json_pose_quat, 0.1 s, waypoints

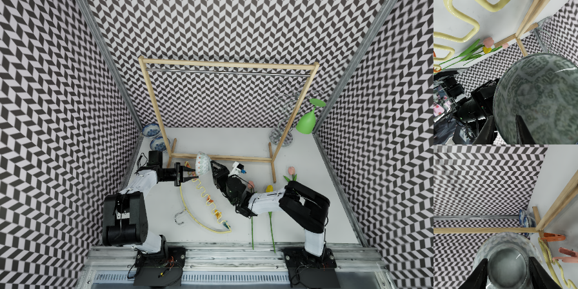R 340 92 183, 86 50 -5, -3 -4 -100, 45. L 304 173 174, 21 -93 -29, 88 5 47, 26. Camera -108 72 902, 62 0 -78, 0 -100 0
{"right": {"position": [0.340, 0.092, 0.183], "rotation": [0.594, -0.632, 0.354, -0.349], "gripper": 0.045}, "left": {"position": [0.304, 0.173, 0.174], "rotation": [0.543, 0.645, 0.480, -0.241], "gripper": 0.026}}

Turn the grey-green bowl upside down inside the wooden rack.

{"right": {"position": [0.356, 0.088, 0.196], "rotation": [0.593, -0.635, 0.338, -0.363], "gripper": 0.000}, "left": {"position": [0.300, 0.190, 0.178], "rotation": [0.548, 0.639, 0.482, -0.245], "gripper": 0.029}}
